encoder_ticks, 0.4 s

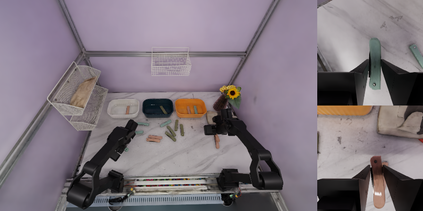R joints -2 76 52 -44 -1 -2, 293 -310 92, 37 1 -93, 1 -100 0, 19. L joints -21 68 48 -66 -21 -80, 197 297 97, 18 33 -93, 87 -50 -1, 19. Camera -123 84 881, 63 -2 -77, -2 -100 1
2029,2913,2635,1549,2035,2022,19,1813,2827,2591,1297,1804,1139,19

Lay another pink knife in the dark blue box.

2031,2908,2650,1532,2036,2023,0,1814,2827,2591,1298,1803,1139,0
